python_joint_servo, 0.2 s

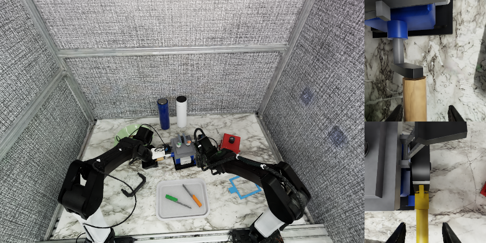R joints 34 93 57 -22 13 20, 349 -117 101, 57 10 -81, 17 -98 0, 39. L joints -22 102 70 -39 13 57, 349 122 88, 22 -32 -92, -97 -17 -17, 48. Camera -124 6 885, 68 -3 -73, -5 -100 -1
right.servo_j([0.598, 1.616, 0.990, -0.377, 0.234, 0.351])
right.gripper.move(0.039)
left.servo_j([-0.386, 1.773, 1.223, -0.686, 0.222, 0.998])
left.gripper.move(0.048)

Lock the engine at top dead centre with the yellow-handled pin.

right.servo_j([0.611, 1.596, 0.977, -0.414, 0.234, 0.365])
right.gripper.move(0.040)
left.servo_j([-0.363, 1.704, 1.278, -0.763, 0.250, 1.022])
